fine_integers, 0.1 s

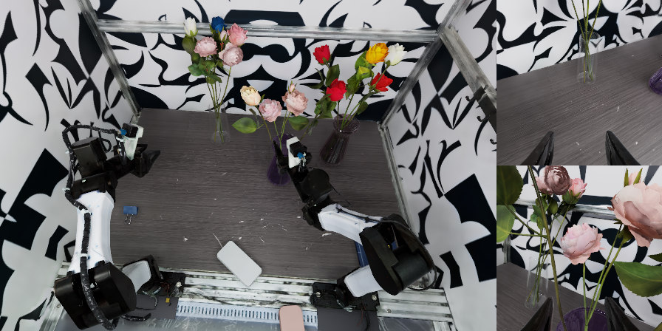R 391 -83 274, 89 43 18, 40 -90 17, 46. L 337 325 263, 82 -39 -42, -43 -90 1, 46. Camera -121 -2 928, 54 3 -84, 6 -100 1
39072,-8297,27406,-18000,-5803,-22367,4608,33740,32537,26268,24048,-5390,15273,4621

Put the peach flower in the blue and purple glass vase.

36008,-9660,29008,-17774,-5715,-22523,4646,33745,32533,26253,24056,-5392,15268,4619
